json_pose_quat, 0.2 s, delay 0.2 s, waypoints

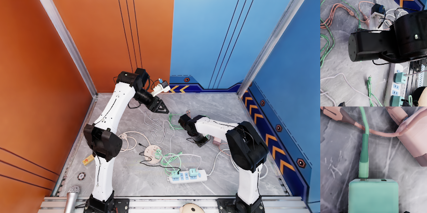R 338 -189 21, 21 -45 -87, -90 -44 2, 54. L 366 39 274, -11 -77 -63, -79 -31 52, 54. Camera -56 58 793, 65 0 -76, 0 -100 0
{"right": {"position": [0.338, -0.189, 0.021], "rotation": [0.141, 0.822, -0.509, 0.212], "gripper": 0.054}, "left": {"position": [0.366, 0.039, 0.274], "rotation": [0.407, 0.796, -0.424, 0.146], "gripper": 0.054}}

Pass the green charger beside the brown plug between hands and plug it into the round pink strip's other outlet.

{"right": {"position": [0.339, -0.189, 0.019], "rotation": [0.145, 0.819, -0.514, 0.210]}, "left": {"position": [0.371, 0.038, 0.279], "rotation": [0.418, 0.784, -0.428, 0.163], "gripper": 0.055}}
